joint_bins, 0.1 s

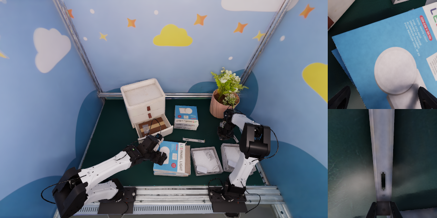R joints -10 113 78 -58 0 8, 338 -367 32, -5 1 -100, -31 -95 1, 18. L joints -47 66 39 -27 5 -21, 192 76 111, 33 -48 -81, -53 -81 26, 92. Camera -127 59 897, 65 -1 -76, 0 -100 1

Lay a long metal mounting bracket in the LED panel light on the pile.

126 122 131 120 128 118 0 128 128 128 128 128 128 255
